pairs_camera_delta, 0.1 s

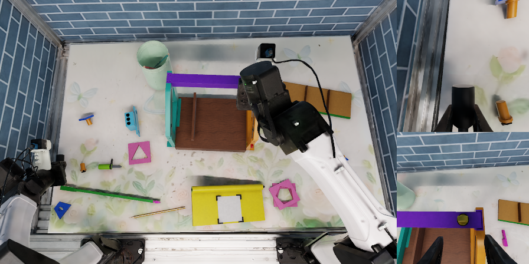R 142 -122 644, 0 -50 86, 100 2 0, 49. L -459 110 829, -6 -27 96, 99 -10 3, 23. Camera 868, -2 -26 -97

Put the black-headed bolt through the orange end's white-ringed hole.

R: position x=+4 y=+28 z=-64 rotation rx=-1.6 ry=-9.4 rz=-8.0 grip=+1 | L: position x=+56 y=-22 z=-36 rotation rx=+5.7 ry=+2.5 rz=+16.2 grip=-23
